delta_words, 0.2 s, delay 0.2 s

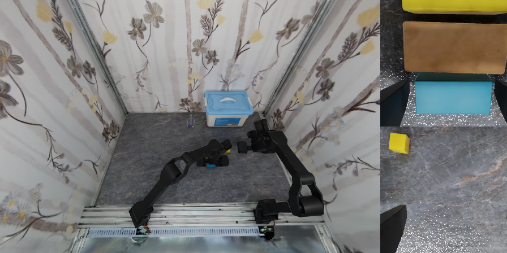R 345 732 427, -1 95 31, 100 1 0, 74. L 134 874 403, 0 100 7, 100 0 1, 64. Camera 894, 0 77 63, 100 0 0

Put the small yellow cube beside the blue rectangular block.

R left 3 down 3 away 3 tipnear 1 close 7 L left 1 up 24 tipaway 0 open 1
